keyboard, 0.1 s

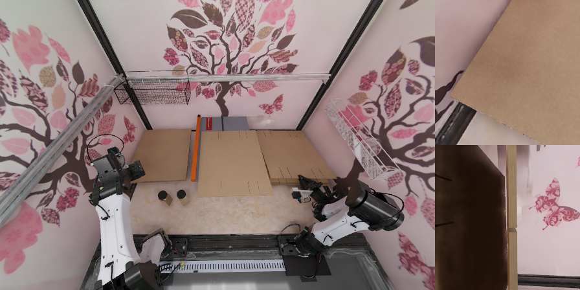R 442 705 356, -36 13 93, 2 -99 14, 4. L -397 553 320, -36 66 66, 88 0 48, 75. Camera 800, -1 77 64, 100 1 0

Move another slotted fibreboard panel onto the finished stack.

R> d2 f7 s1 k3 e2 j1 z19
